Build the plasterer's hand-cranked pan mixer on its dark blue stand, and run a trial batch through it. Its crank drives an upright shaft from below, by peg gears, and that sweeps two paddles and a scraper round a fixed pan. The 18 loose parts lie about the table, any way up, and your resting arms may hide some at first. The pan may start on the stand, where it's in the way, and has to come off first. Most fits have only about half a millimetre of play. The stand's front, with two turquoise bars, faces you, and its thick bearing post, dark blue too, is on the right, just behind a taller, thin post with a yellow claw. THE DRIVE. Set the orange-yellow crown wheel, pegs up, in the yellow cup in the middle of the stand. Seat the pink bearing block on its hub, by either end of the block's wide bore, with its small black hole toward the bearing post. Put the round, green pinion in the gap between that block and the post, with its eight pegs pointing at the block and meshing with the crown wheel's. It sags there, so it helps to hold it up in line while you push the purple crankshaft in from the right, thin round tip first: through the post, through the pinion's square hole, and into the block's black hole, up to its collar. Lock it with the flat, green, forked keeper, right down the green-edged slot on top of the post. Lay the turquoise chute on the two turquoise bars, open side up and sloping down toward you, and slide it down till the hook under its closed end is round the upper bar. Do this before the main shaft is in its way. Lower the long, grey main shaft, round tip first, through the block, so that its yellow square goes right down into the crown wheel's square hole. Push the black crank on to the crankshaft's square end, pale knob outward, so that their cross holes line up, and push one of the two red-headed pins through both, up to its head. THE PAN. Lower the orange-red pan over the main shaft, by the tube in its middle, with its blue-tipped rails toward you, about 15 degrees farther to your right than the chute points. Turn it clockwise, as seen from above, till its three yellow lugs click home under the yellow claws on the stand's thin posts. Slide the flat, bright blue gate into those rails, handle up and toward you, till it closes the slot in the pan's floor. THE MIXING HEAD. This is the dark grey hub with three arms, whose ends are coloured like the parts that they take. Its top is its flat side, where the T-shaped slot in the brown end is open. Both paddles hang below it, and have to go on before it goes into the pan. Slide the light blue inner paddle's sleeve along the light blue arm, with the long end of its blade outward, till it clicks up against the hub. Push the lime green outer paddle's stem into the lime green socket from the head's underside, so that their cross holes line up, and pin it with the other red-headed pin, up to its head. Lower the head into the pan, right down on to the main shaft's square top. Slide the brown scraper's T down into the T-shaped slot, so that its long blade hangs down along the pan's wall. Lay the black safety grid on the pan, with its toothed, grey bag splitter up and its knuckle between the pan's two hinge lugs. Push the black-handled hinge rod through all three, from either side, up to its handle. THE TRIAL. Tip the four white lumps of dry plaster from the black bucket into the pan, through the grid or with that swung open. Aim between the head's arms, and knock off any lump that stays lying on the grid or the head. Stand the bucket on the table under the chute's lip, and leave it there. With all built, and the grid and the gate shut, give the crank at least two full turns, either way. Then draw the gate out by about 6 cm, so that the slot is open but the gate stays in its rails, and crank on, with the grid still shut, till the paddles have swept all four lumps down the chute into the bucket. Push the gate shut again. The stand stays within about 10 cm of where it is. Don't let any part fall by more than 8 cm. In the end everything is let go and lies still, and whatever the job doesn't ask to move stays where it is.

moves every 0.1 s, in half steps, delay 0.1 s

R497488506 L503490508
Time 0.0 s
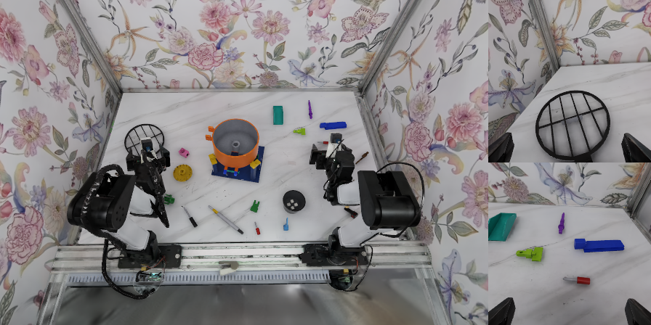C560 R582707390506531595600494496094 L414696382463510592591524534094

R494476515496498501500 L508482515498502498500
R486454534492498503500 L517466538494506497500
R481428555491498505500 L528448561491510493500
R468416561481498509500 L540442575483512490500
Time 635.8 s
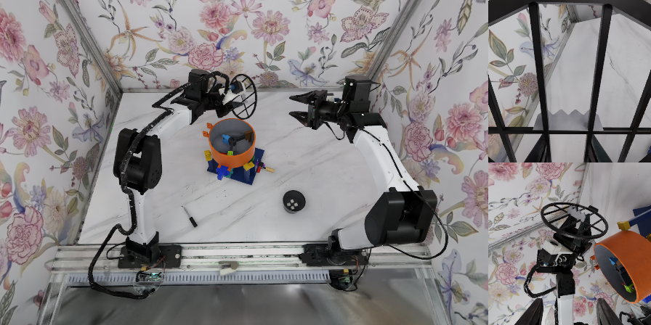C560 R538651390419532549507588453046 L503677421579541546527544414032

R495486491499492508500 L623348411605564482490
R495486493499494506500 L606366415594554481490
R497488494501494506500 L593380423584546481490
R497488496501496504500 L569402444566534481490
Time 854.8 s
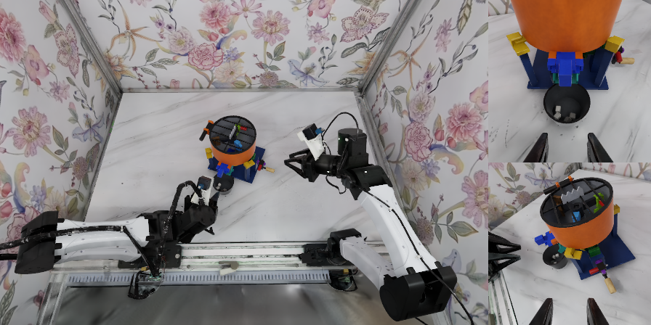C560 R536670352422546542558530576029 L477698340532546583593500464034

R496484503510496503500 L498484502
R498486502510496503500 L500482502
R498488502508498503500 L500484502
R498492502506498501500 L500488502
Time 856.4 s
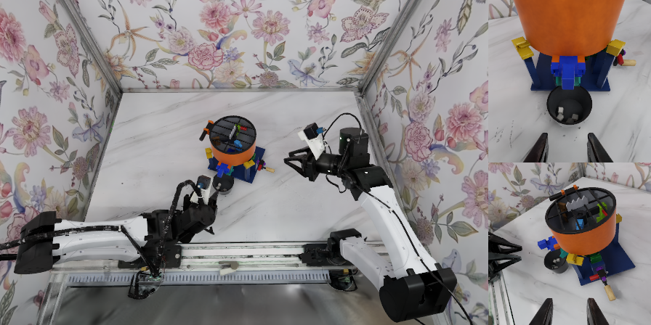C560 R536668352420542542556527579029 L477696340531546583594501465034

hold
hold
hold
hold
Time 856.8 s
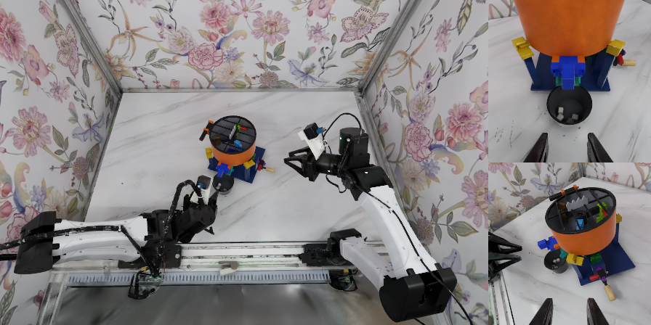C560 R536668352420542542556527579029 L477696340531546583594501465034

done
